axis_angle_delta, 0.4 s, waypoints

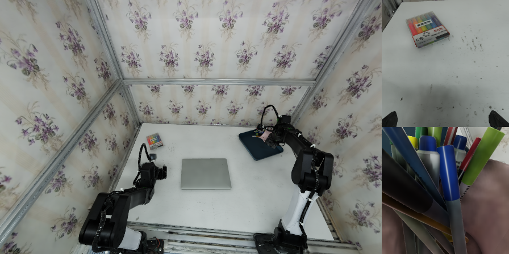R 519 -447 118, 57 -22 -79, 59 -57 58, 86. L 376 270 76, 86 0 -51, -4 -100 -7, 95. Camera -91 62 862, 70 0 -71, -3 -100 -3

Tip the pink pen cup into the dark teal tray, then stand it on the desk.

right position: -0.3 -0.6 0.6; rotation: -0.70 0.71 0.00 1.8; gripper: 8.0
left position: 0.0 0.0 0.0
